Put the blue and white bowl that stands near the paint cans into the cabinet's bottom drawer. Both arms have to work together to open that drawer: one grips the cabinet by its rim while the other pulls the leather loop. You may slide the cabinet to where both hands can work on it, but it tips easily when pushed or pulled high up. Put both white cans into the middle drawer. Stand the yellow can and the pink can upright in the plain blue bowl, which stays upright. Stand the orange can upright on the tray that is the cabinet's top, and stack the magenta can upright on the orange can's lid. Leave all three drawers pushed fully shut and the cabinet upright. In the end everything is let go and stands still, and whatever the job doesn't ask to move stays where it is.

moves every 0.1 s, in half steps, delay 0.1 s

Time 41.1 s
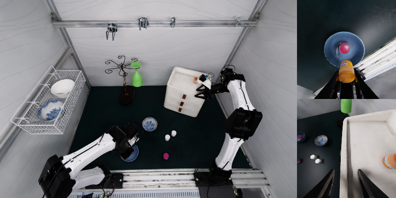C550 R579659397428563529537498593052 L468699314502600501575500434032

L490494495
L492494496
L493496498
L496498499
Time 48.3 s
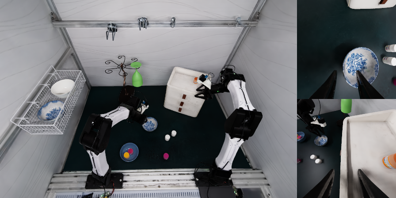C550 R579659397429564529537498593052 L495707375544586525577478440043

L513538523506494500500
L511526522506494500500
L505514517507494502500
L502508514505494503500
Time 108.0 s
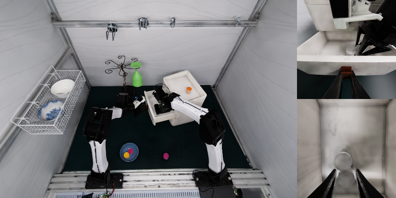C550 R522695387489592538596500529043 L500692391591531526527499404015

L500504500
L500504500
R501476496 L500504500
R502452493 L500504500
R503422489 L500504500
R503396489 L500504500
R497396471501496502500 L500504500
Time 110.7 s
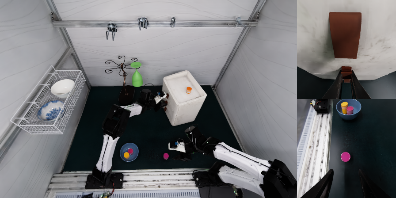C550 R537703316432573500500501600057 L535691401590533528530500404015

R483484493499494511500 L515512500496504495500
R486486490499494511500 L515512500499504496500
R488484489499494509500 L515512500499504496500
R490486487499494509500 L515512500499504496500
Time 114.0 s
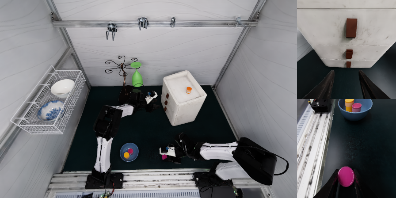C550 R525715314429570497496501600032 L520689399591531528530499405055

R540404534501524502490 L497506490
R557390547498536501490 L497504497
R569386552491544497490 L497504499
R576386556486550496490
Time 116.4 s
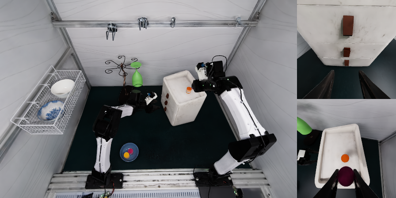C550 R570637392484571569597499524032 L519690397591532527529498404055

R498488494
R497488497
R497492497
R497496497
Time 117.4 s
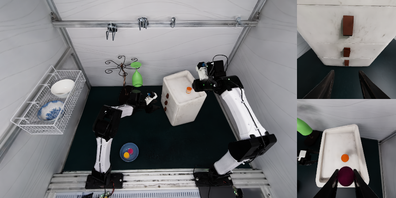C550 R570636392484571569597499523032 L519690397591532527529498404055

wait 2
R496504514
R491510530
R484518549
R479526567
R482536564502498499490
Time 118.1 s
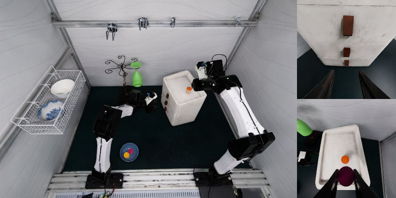C550 R570637395484571569597500523032 L519690397591532527529498404055

R484538549
R489530531
R490530522
R491524518
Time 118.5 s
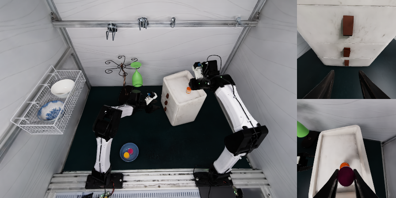C550 R568643400484571568597500523032 L519690397591532527529498404055

R492514513
R493504511
R492502509
R494500506
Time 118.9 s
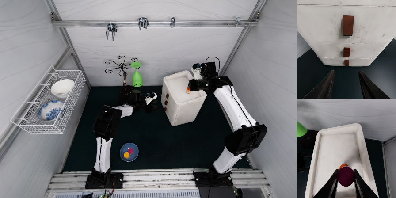C550 R568645401484571568597500523032 L519690397591532527529498404055

R494500506
R493502504
R495504504
R496504501
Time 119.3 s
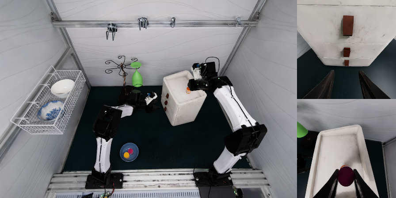C550 R568645402483570569597500523032 L519690397591532527529498404055

hold
hold
hold
R502510499
R502518499
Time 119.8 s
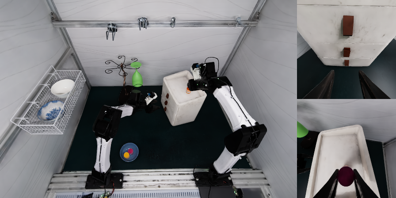C550 R567645402483570569597500524032 L519690397591532527529498404055

R502518499
R502506499
R503504495499500498524
R503504495497500499524
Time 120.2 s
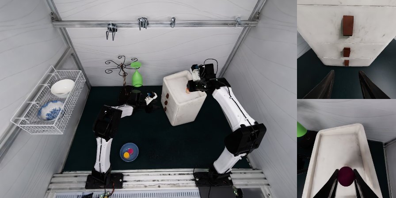C550 R567647403483570570597500524032 L519690397591532527529498404055

R504504492497502499521
R502502493
R502502493
R502500493
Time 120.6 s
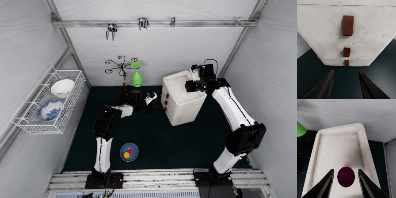C550 R567648403483570569597500524054 L519690397591532527529498404055

R507480477
R512460458
R518434430
R522410409
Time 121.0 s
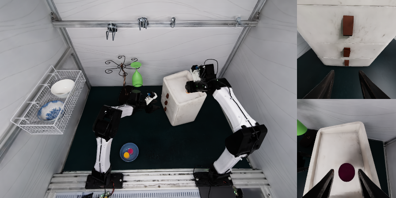C550 R567647400483571568597500524054 L519690397591532527529498404055

R525400400
R526408396
R522440416
R518470436491500499500
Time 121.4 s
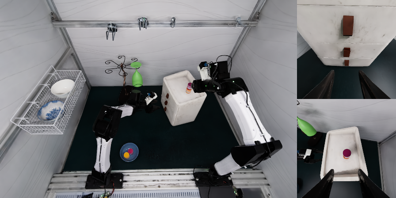C550 R570630386482567572597499524054 L519690397591532527529498404055

R513494462489500497500
R510502478491502499500
R506502486493500498500
R506498492
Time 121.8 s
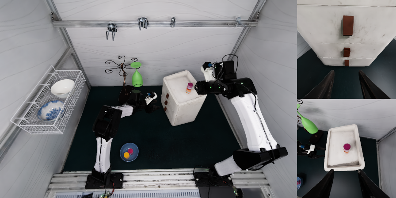C550 R571628380483570570597500524054 L519690397591532527529498404055

R505494494
R506492498
R504492499
R504494501
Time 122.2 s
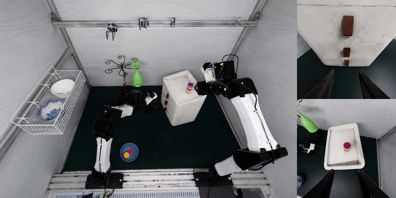C550 R572628379483570569597500524054 L519690397591532527529498404055

hold
hold
R501506504
R501506504
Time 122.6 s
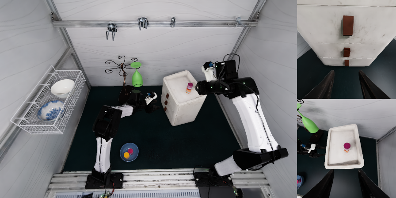C550 R572626379483570569597499525054 L519690397591532527529498404055

R501506504
R499504503
hold
hold
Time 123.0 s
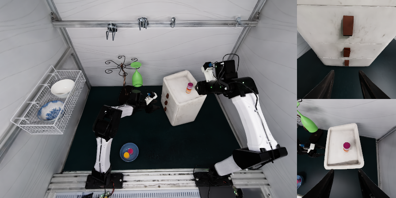C550 R572627379483571569597499524054 L519690397591532527529498404055

hold
hold
hold
hold
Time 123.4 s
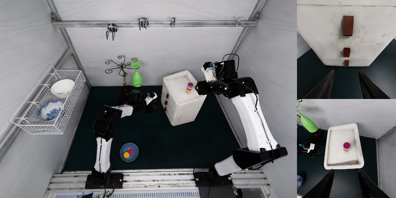C550 R572627379483571569597499524054 L519690397591532527529498404055

hold
hold
hold
hold
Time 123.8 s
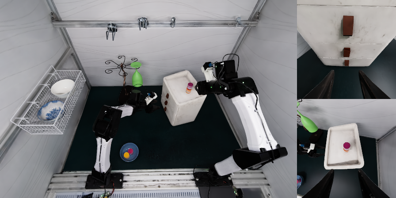C550 R572627379483571569597499524054 L519690397591532527529498404055

hold
hold
hold
hold
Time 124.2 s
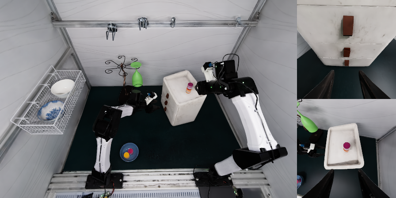C550 R572627379483571569597499524054 L519690397591532527529498404055

done
